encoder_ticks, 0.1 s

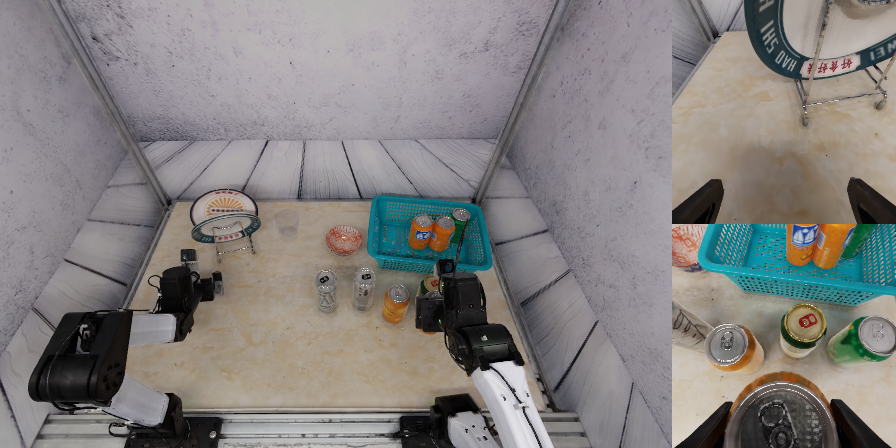R joints 7 41 42 -49 5 5, 229 -291 182, 68 -1 -74, -1 -100 0, 66. L joints 0 88 24 34 -7 0, 384 329 70, 86 12 -50, 11 -99 -6, 88. Camera -140 -64 884, 66 0 -75, 0 -100 -1
2127,2515,2527,1490,2103,2101,66,2054,3051,2325,2432,1971,2043,88

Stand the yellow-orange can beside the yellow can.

2122,2477,2405,1643,2112,2108,25,2054,3051,2325,2432,1971,2043,88
